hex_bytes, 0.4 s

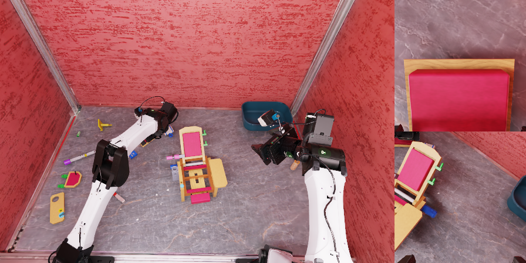R 224 568 431, -42 60 68, 76 -18 62, 72. L -213 823 658, -48 76 43, 68 1 73, 88. Camera 872, 2 78 63, 100 -2 0

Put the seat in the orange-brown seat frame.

8008008008008008002D27FC7F68708087E37FB015
